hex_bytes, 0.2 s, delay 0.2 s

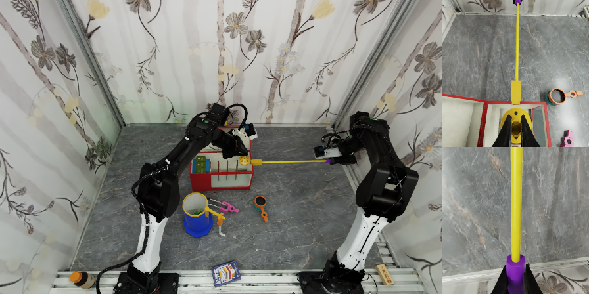R 471 753 548, -11 98 16, -4 -17 98, 15. L 99 687 536, 75 66 4, 5 0 -100, 11. Camera 891, 1 77 63, 100 -1 0

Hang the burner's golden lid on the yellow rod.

800800800800800800FE67FD7FC7FC800800800FE6
